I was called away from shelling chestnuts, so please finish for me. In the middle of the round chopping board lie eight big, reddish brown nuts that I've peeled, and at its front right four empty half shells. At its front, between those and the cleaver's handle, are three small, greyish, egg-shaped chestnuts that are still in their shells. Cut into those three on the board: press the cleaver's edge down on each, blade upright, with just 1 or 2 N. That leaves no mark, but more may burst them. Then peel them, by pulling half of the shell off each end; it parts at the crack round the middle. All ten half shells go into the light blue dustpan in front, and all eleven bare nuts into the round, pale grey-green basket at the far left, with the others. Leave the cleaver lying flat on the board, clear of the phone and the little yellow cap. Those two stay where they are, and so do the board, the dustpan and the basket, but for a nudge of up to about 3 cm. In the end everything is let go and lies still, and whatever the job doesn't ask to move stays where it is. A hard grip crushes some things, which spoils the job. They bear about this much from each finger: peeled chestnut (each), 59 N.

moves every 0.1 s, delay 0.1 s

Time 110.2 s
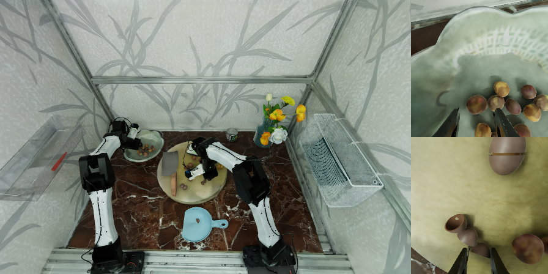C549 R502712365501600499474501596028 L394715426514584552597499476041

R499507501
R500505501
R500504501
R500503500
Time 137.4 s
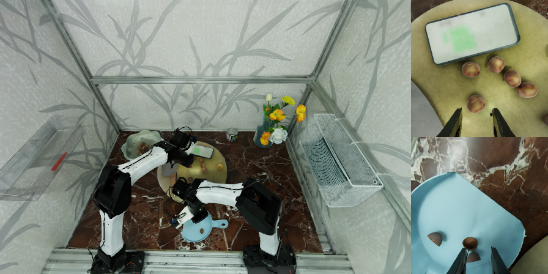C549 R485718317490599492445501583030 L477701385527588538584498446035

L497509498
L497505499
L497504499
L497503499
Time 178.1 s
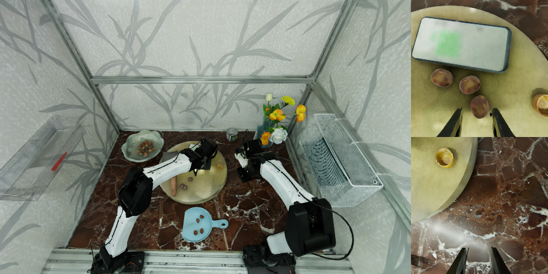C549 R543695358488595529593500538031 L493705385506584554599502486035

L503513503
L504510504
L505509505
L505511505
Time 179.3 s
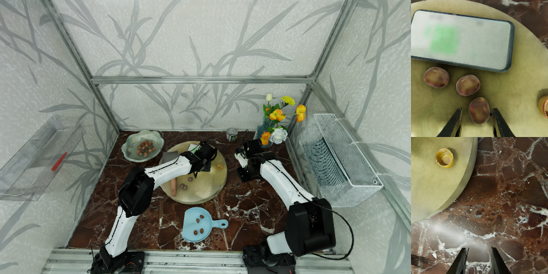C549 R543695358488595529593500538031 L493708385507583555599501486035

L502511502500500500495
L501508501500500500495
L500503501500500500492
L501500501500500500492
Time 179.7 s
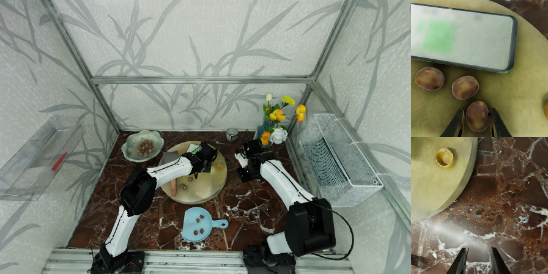C549 R543695358488595529593500538031 L494711386507583555599501486029

L501499501500500500492
L500499501500500500492
L501499501500500500495
L500499501500500500495
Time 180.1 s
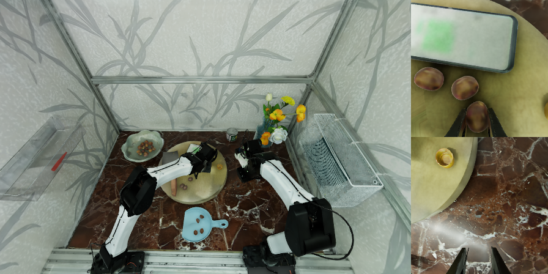C549 R543695358488595529593500538031 L494711386507583555599501486024

L500499501500500500506
hold
hold
hold
hold
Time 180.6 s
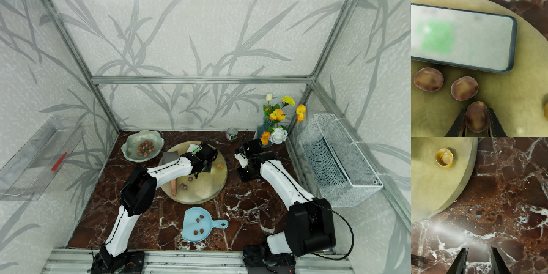C549 R543695358488595529593500538031 L494711386507583555599501486024

hold
L500477498
L499454497
L495443501
L489441504502500499500
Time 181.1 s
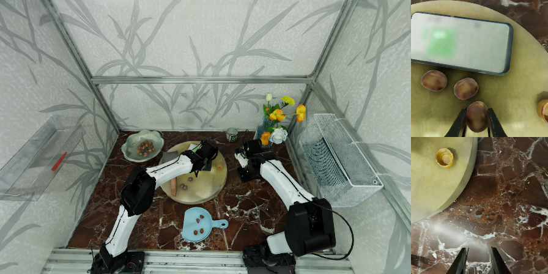C549 R543695358488595529593500538031 L494706387507583555599501486024

L478451506502500500500
L469455509502500500500
L461461517504500499500
L459464521505501497500
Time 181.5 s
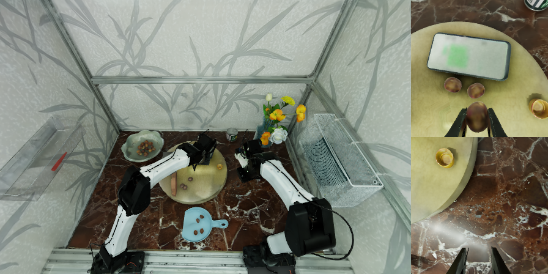C549 R543695358488595529593500538031 L488696390504583555599504487024

L460471521506502497500
L463479520506503497500
L466485521506503497500
L467486522506503496500
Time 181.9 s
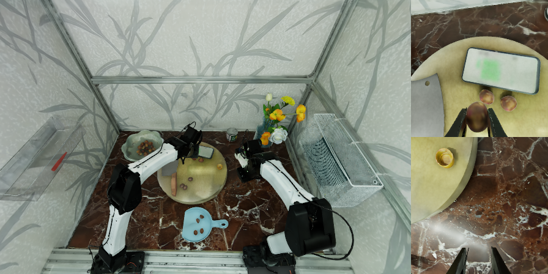C549 R543695358488595529593500538031 L475694398503582557599505488024

L467484523507503495500
L467481523508504495500
L468478523509504495500
L469477524510504495500
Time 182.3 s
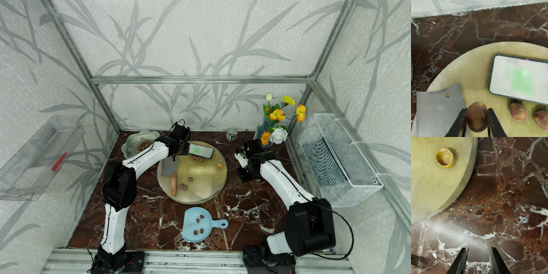C549 R543695358488595529593500538031 L462697405503582558599504488024

L470478524510504495500
L469479524510504496500
L469480524509504496500
L468482524509504496500
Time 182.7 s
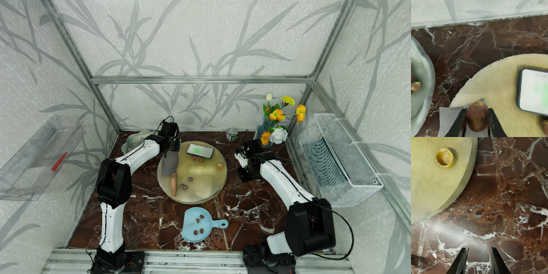C549 R543695358488595529593500538031 L452697411504579561599503488024

L468485524508504497500
L468488525508504497500
L469492525507504497500
L470495527507504497500
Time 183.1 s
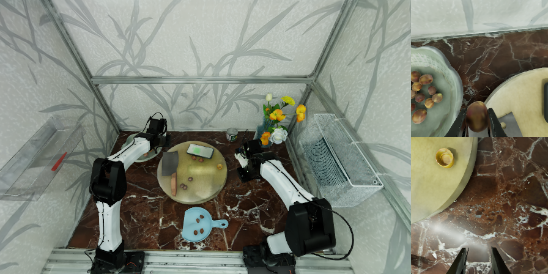C549 R543695358488595529593500538031 L438696419505576565599502489024

L470496528507504498500
L470494529508504498500
L470492530509504498500
L469491530509504497500
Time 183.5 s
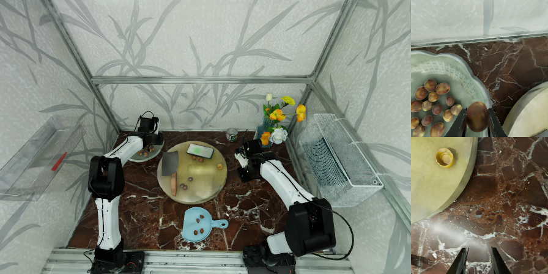C549 R543695358488595529593500538031 L428699425505575566599503489024

L470496529509504497500
L471500528508504498500
L481511521508504498500
L492517515508504498500
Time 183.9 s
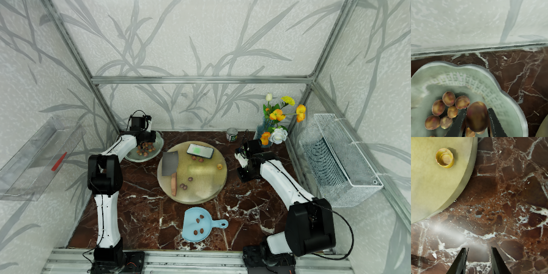C549 R543695358488595529593500538031 L416702432506573569599502489024

L501512509507504498500
L505506506506504498500
L505499505505504498500
L504496504505503498500
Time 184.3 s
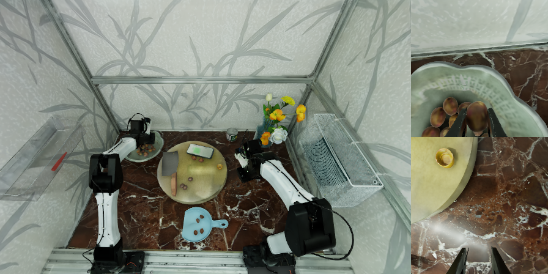C549 R543695358488595529593500538031 L414706435507570571599502488024

L504497503504503498500
L503498501503503499500
L503499501502503499500
L502507500498502499500
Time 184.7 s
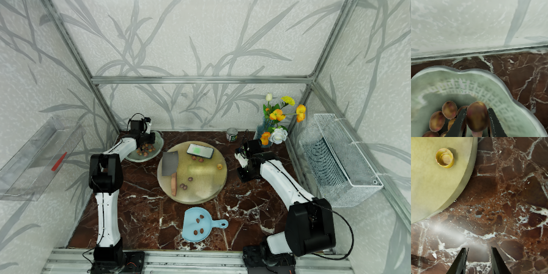C549 R543695358488595529593500538031 L415706435508569572599502487024

L501511501495501499500
L500516501492500500500
L499513500493500500500
L499510498493500500500
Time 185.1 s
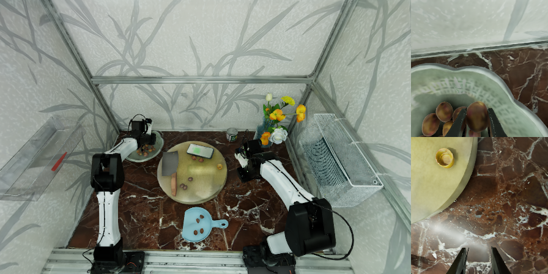C549 R543695358488595529593500538031 L415711436509572569599501486024

L499506497494500500500
L499505499494500500500
L499507499494500500500
L499509498493500500500
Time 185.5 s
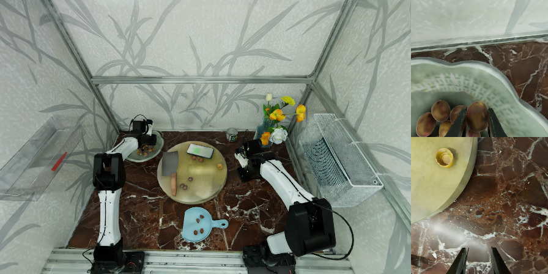C549 R543695358488595529593500538031 L415713435510575565599500486024

L499510498493500500500
L499507497494500500500
L499503497495500500500
L499500497497500500500
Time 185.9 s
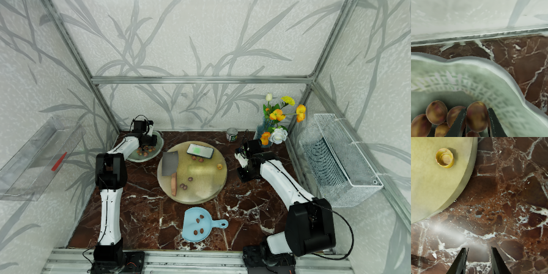C549 R543695358488595529593500538031 L415716435510578562599499485024

L499498499498500500514
L499498499498500500511
L499498500498500500507
L499498500
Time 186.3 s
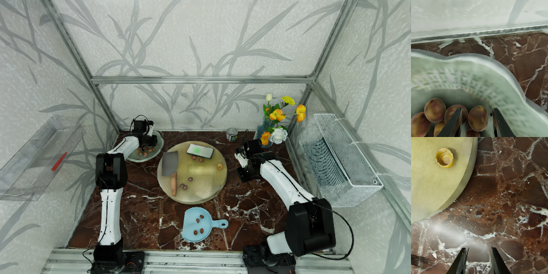C549 R543694358488595529593500538031 L415716435510579561599499485036

hold
L499502498
L499502499
hold
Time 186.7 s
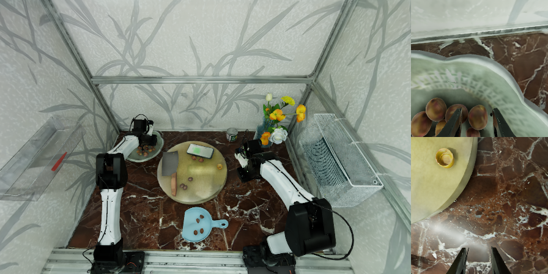C549 R543694358488595529593500538031 L415716435510580560599499485036

hold
hold
L499498501
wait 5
L501477500
L501454498
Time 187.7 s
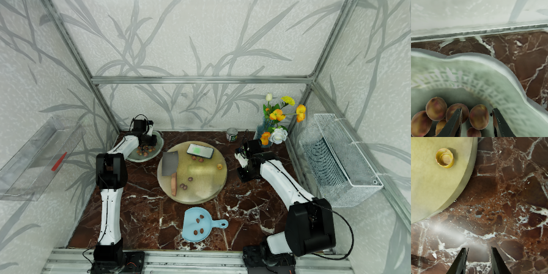C549 R543694358488595529593500538031 L415716435510580559599499485036

L506443496
L511440493501502500500
L521448484499503500500
L530452479499504500500
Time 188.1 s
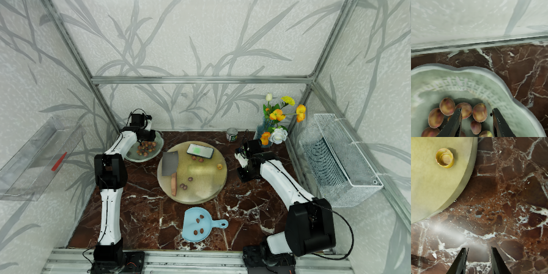C549 R543694358488595529593500538031 L415705435509580559599499485036

L539458475499504500500
L546463474500504500500
L546473472500503501500
L542483471499502501500
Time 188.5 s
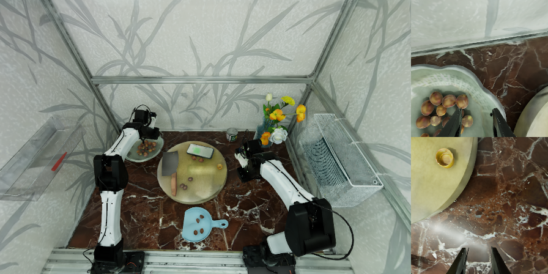C549 R543694358488595529593500538031 L426697430513580558598499479036

L538487472499501501500
L537486475501501500500
L537482476
L539478478504500500500
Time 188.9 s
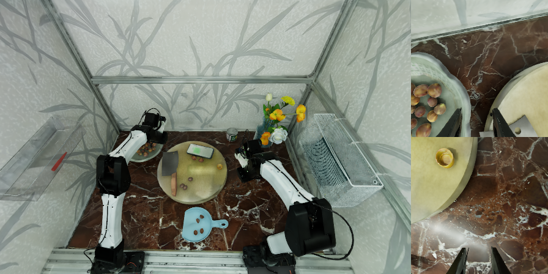C549 R543694358488595529593500538031 L439699422515584553597499475036

L539476479505501500500
L539477479505501500500
L538480477503500500500
L537481477503500500500
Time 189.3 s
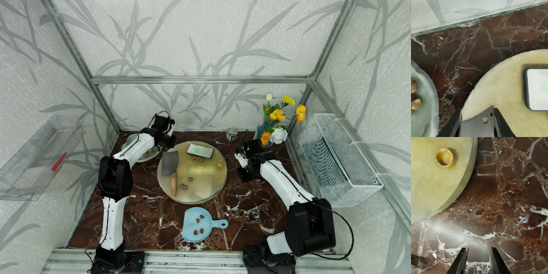C549 R543694358488595529593500538031 L451698415517584552596499471036

L537482477503500499500
L536483475502500499500
L536482476503500499500
L536482476503500500500
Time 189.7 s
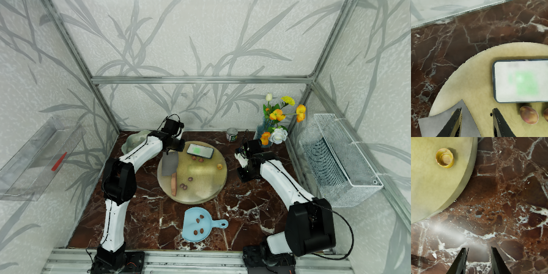C549 R543694358488595529593500538031 L466698408519584551594499467036

L535485475502500500500
L531487477
L521488481
L514493485502498500500
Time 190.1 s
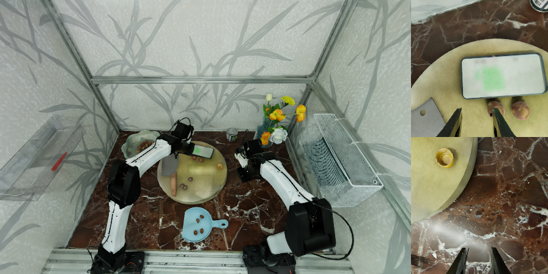C549 R543694358488595529593500538031 L478698402521584550593499463036

L510497487
L509499488502499500500
L509497490
L510494492503499499500
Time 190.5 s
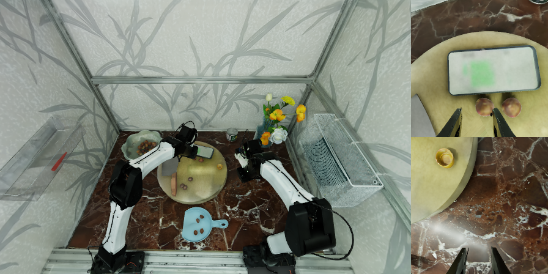C549 R543694358488595529593500538031 L480701399520585549593500463036

L507493494503499499500
L504494496503498499500
L501498497503498500500
L501500496502498500500
